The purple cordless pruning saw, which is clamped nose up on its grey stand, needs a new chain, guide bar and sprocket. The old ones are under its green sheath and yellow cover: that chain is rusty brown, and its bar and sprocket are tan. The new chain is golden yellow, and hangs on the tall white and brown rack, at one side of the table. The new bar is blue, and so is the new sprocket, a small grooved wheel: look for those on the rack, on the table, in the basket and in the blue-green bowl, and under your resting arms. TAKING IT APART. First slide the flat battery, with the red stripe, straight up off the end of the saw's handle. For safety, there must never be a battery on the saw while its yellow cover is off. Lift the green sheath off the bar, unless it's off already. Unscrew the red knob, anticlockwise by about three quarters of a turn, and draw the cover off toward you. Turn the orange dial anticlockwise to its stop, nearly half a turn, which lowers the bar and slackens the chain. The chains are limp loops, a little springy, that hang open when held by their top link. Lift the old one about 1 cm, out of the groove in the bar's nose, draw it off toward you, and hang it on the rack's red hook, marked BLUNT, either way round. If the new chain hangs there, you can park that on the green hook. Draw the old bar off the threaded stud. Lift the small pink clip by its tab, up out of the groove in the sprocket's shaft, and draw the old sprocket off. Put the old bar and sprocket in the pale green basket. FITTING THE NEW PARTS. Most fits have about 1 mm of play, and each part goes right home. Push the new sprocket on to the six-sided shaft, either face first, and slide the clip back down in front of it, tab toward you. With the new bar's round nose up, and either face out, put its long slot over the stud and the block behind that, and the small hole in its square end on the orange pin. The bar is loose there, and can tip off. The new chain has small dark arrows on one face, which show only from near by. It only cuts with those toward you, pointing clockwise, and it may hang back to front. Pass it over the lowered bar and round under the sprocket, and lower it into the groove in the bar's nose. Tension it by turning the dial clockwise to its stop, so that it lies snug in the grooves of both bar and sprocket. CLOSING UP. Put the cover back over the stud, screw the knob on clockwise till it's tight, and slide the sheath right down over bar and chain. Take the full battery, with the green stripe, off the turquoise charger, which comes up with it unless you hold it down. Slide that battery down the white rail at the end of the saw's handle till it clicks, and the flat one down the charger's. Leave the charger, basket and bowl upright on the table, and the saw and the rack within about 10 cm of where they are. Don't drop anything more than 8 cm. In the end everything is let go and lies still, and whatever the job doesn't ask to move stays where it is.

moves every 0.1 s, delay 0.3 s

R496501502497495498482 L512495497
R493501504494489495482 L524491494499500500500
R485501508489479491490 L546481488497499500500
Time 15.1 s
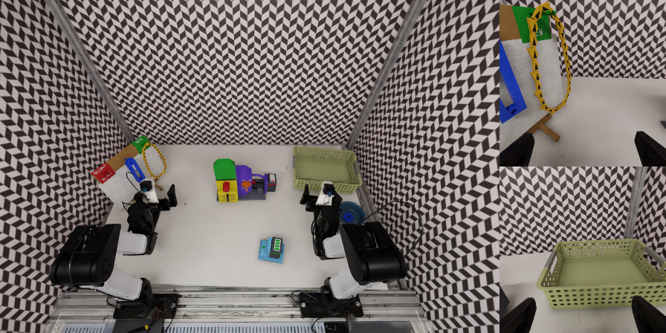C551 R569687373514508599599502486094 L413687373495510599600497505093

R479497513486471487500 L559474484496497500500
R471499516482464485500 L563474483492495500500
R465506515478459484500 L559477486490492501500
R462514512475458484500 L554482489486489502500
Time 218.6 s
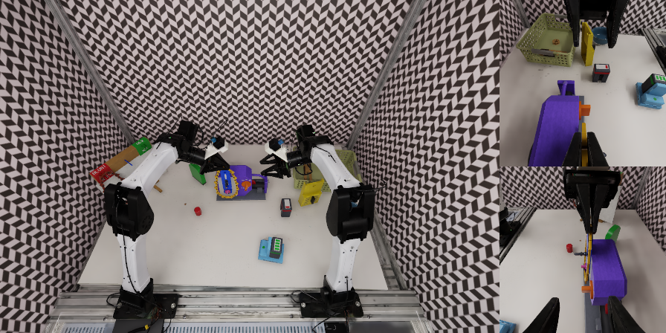C551 R513664376409542500500499600048 L481665382587550502506495400005

L501498499
L501498500
L500490499
L499483499
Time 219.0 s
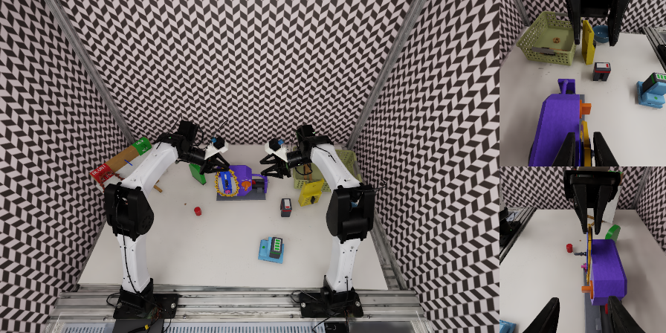C551 R513664376409542500500499600048 L481666382586551503506495400016

L488479496
L477480492
L467486488
L461482485
L462479483497495495500
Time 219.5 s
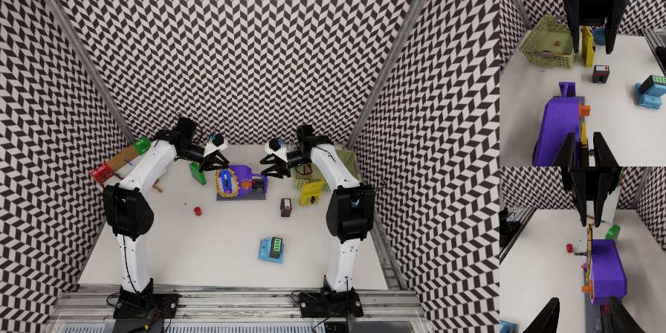C551 R513664376409542500500499600048 L480661382586551503506496400016

L464477481494489493500
L475485481488476489500
L486492487485464486500
L500499490485456481540
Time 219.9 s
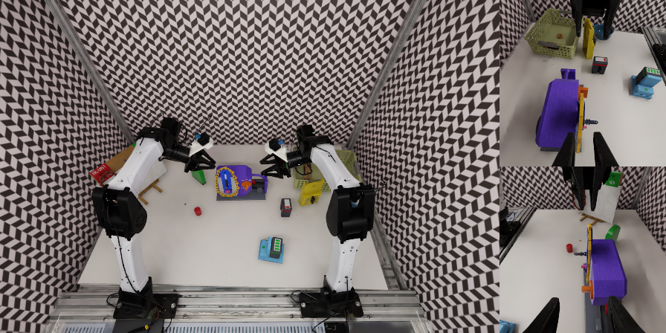C551 R513664376409542500500499600048 L467660379586552505511492401016

L508496498490451479540
L519497504495448475540
L525500504497445470531
L531503507500443464522
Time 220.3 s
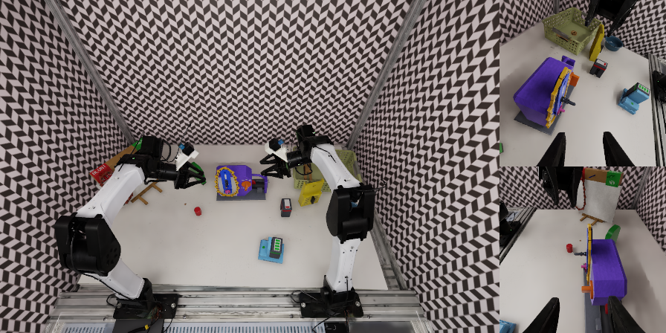C551 R513664376409542500500499600048 L460662367585547525541471414045

L532502510502441459507
L533501518505439453500
L530500522506438449500
L527503529507438445500
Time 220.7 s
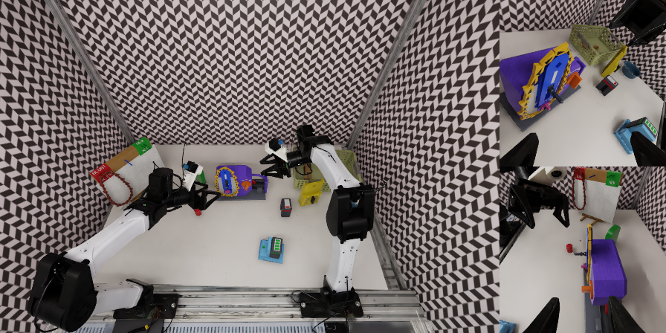C551 R513664376409542500500499600048 L470673358575540553567456440085

L524508529506438442500
L521510530506439438500
L518506531506441436500
L508494536507448439500
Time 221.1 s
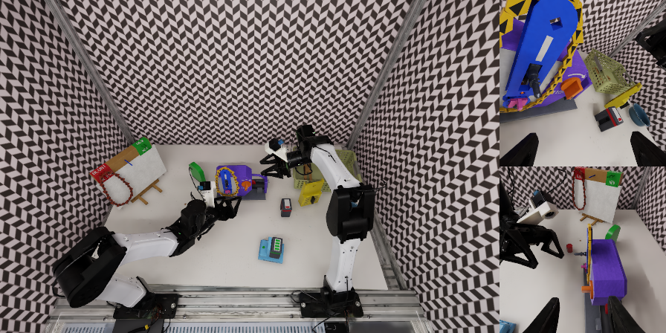C551 R513664376409542500500499600048 L486686359553525581572436472085

L500494536506455446500
L490498523503469463500
L486505509501481479500
L485508499500490490500
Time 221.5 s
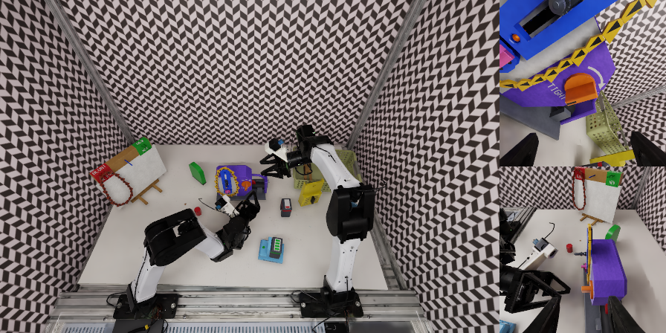C551 R513664376409542500500499600048 L501695368515506599541409499085

L491508498500494495500
L494508498500496497500
L496508498500497498500
L497508498
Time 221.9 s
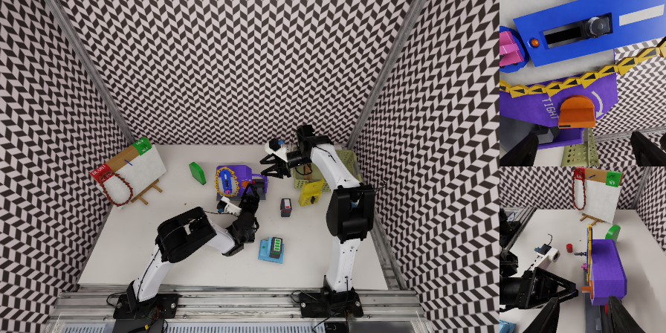C551 R513664376409542500500499600048 L500694372497502600519402503085

L499507498
L500503498
L501501498
hold
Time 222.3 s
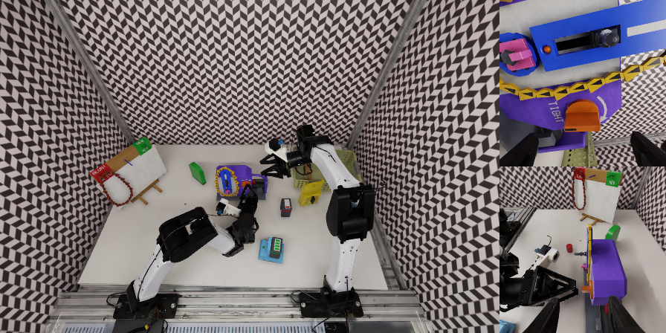C551 R513664376409542500500499600048 L498695372494502600517401503085

hold
hold
hold
hold
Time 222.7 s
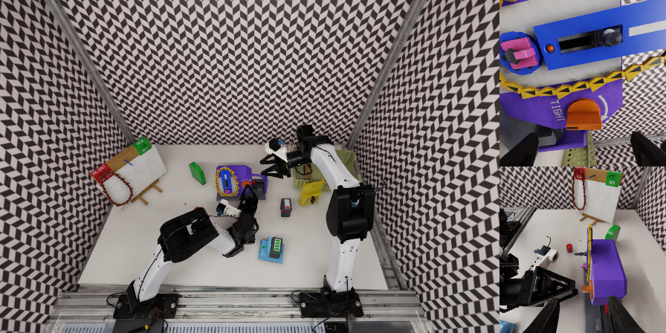C551 R513664376409542500500499600048 L498695372494502600516401503085

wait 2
L502500505
L503499509499501501500
L503499509
L503498511
L503498511
L502498513
L500499515
L500499515
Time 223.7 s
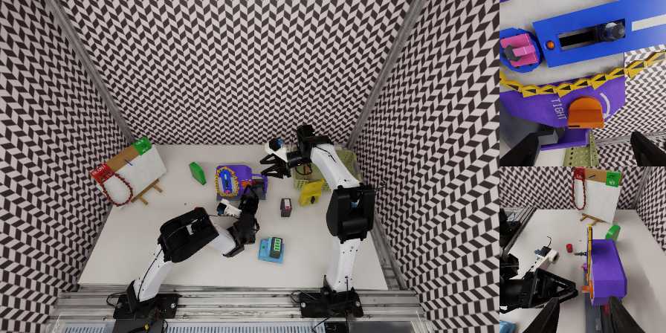C551 R513664376409542500500499600048 L499696372495503600518402503085

L501499515
L501499512
L501499509
L501499507
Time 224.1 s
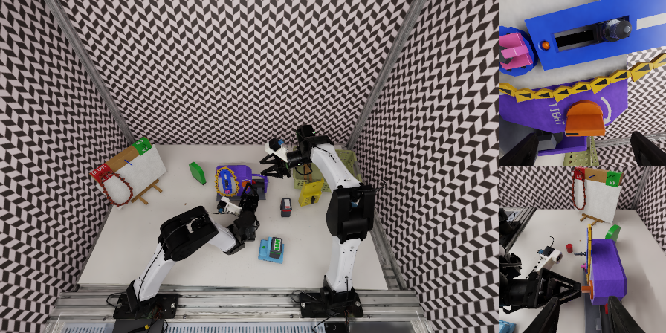C551 R513664376409542500500499600048 L499696374495503600518402504085

L501499506
L500499507
L500498507
L500499506
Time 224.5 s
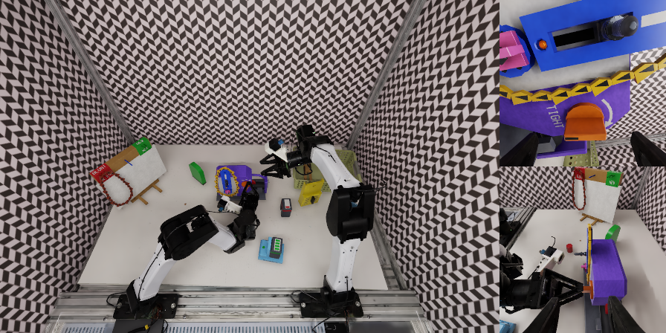C551 R513664376409542500500499600048 L499696375495503600518402504085

L500500503
hold
hold
hold
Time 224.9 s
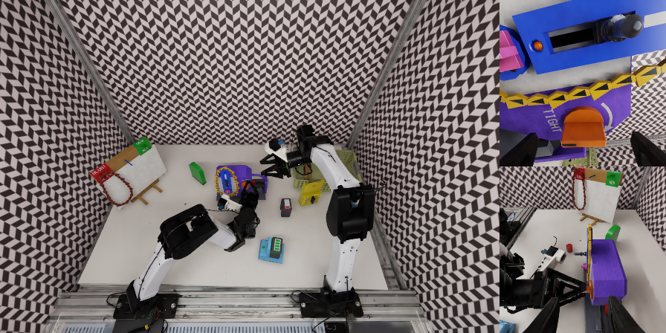C551 R513664376409542500500499600048 L499696377495503600517402504085

hold
L500499500500500499460
L500499500500500499460
L500499500500500500468
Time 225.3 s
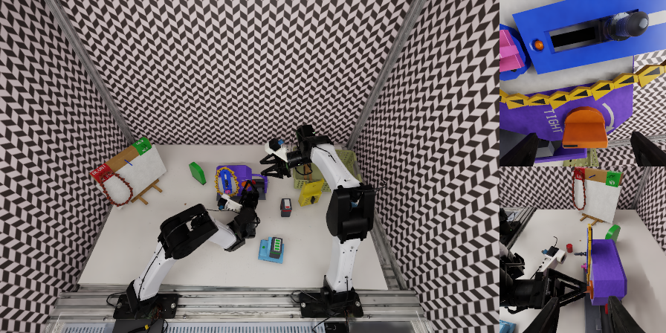C551 R513664376409542500500499600048 L499696377495503600517402504085

L500499500500500500489
L500499500500500500494
hold
hold
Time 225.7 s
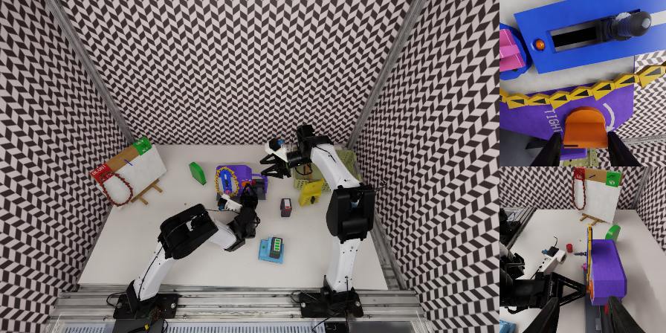C551 R513664376409542500500499600048 L499696377495503600517402504040

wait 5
L500499500500500508500
L500499500500500515500
L500499500500500530500
L500499500499500542500
L500499500499500550500
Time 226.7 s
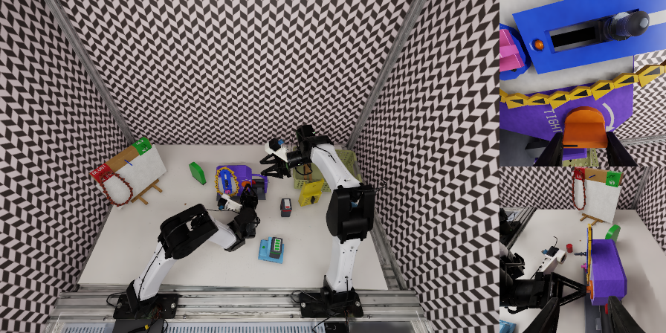C551 R513664376409542500500499600048 L499696377495503600519402504038

L500499500499500554500
L500499500499501556500
L500498500499501558500
L501498500499501558500
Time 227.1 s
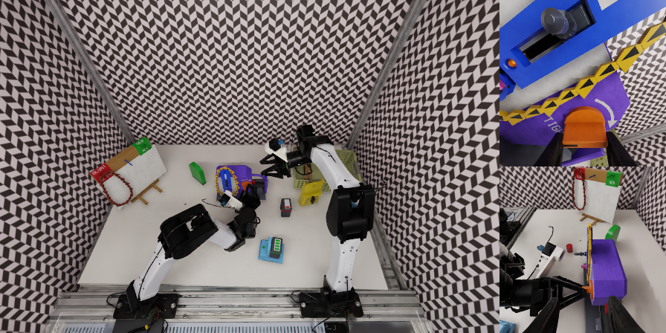C551 R513664376409542500500499600048 L499696377494503600552415505038

L501498500500501558500
L501497500500501558500
L502497500500501558500
L502497500500502558500
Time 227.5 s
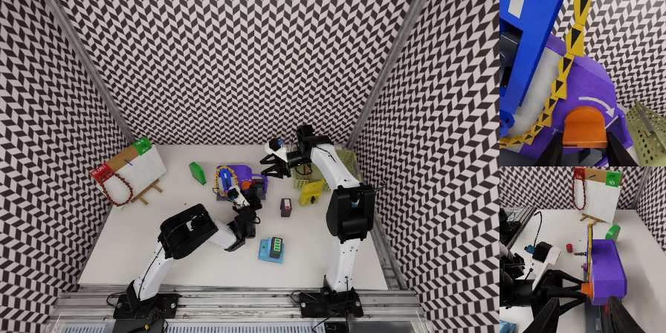C551 R513664376409542500500499600048 L499696377494502600584447506038

L502497500500502557500
L503497500500502557500
L503497500500502557500
L503497500500502555500
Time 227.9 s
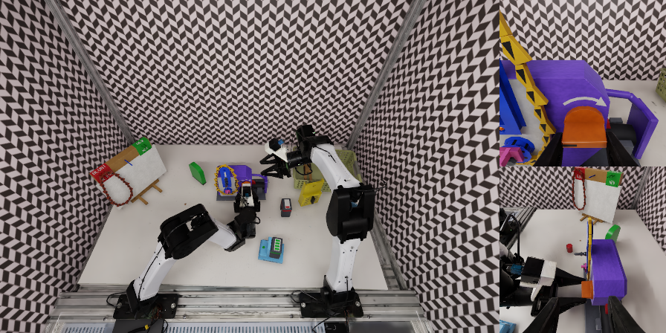C551 R513664376409542500500499600048 L498696377493501600600505507038

L504497500500503552500
L504497500500503549500
L504498500500503547500
L505498500500503546500
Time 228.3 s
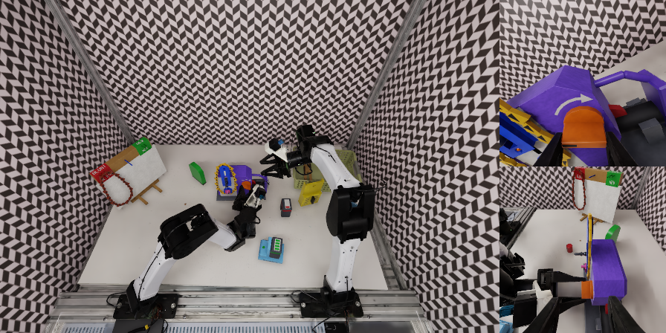C551 R513664376409542500500499600048 L498696377494500600583556505038

L505498500500503545500
L505498500500503544500
L505499500499503544500
L505499500499504539500
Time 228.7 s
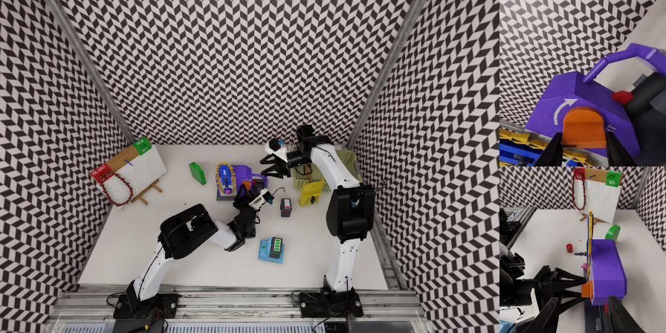C551 R513664376409542500500499600048 L498696377494500600550587503038

L505499500500504535500
L506499500500504528500
L506500500500504523500
L505500500500504514500
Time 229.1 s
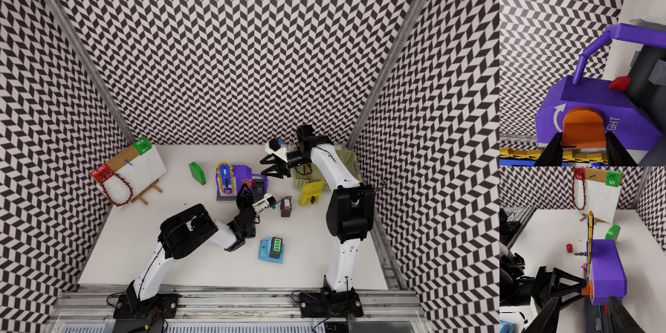C551 R513664376409542500500499600048 L498695377495500600517599501038

L505500500500504509500
L505500500500503507500
L505500500500503506500
L505500500500503505500
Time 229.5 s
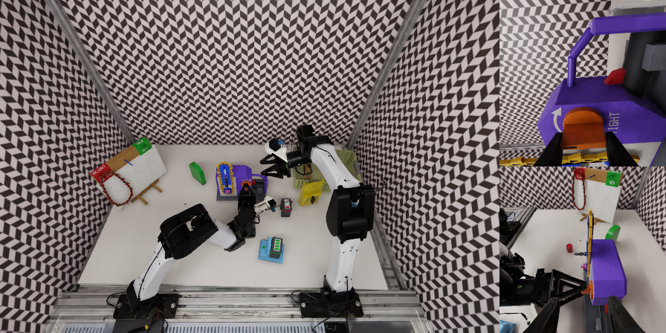C551 R513664376409542500500499600048 L498695377496500600495600500038

L505500500500503505500
L505500500500503504500
L505500500500503502500
L504500500
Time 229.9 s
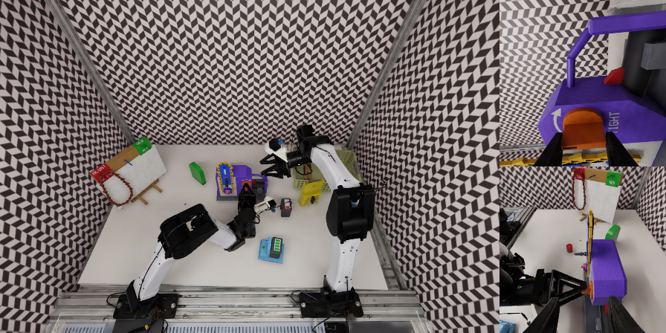C551 R513664376409542500500499600048 L498695377496500600492600500038

L504500500
L504500500
R512504499500506500478 L504500500500503499512
R524507497501512500478 L504500500500502499512
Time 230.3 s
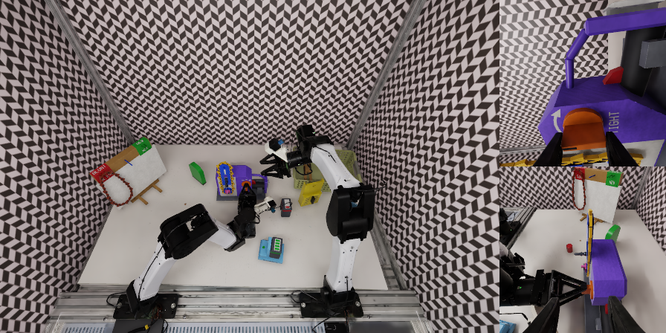C551 R513664376409542500500499600048 L498695377496500600489599500038

R543515492502523500488 L498500490501500497508
R559514493507532499500 L491498480503497495500
R564518494510538499500 L476499471501493481500
R563520498512540499500 L466497463500491467500
